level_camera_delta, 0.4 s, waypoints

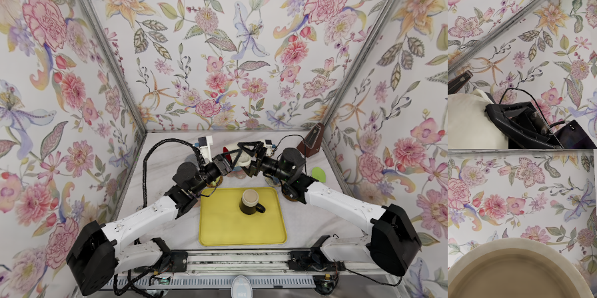R 60 539 448, -87 -1 49, -3 100 -3, 84. L 43 493 413, 79 -23 57, 18 -80 -57, 40. Camera 860, 0 75 66, 100 0 0

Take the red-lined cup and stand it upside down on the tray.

R508498502502499500459 L491508502498498503501
